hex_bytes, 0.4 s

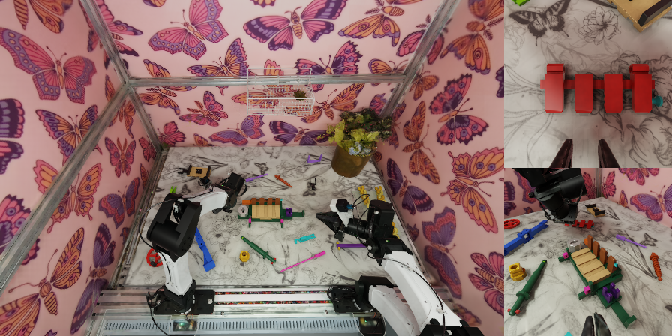R 228 705 351, -84 28 47, 49 -1 87, 0. L -178 835 496, -45 77 45, 70 -1 71, 25. Camera 885, -1 78 63, 100 2 0

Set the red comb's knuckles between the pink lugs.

800800800800800800FFF8008008007F780780BBE7
